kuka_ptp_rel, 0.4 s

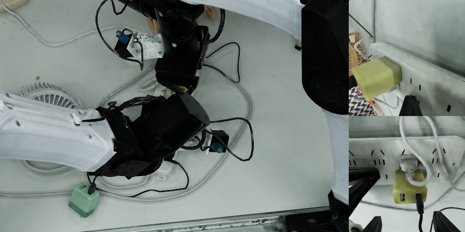R joints 43 115 98 -79 3 -26, 267 -66 103, -6 -12 -99, 94 -35 -2, 58. L joints -69 104 49 -1 -36 53, 231 -25 49, 70 -23 -68, -63 25 -74, 0. Camera -126 -8 701, 48 -4 -88, -10 -100 -1

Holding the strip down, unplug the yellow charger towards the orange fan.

R: PTP_REL {A1 0.11, A2 1.20, A3 -4.14, A4 5.12, A5 0.25, A6 0.00}
R: GRIP(58.9)
L: PTP_REL {A1 0.03, A2 1.22, A3 -0.65, A4 -1.41, A5 1.68, A6 -0.21}
